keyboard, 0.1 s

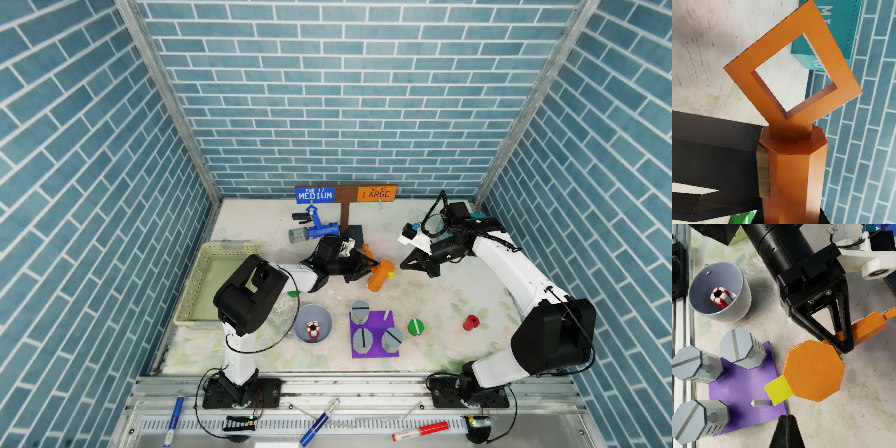R 197 668 409, -74 67 3, 24 22 95, 0. L 125 769 469, 91 35 23, 33 -93 13, 23. Camera 883, 1 77 64, 100 -1 0

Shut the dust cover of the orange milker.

L> a6 r5 w3 e2 j1 x23
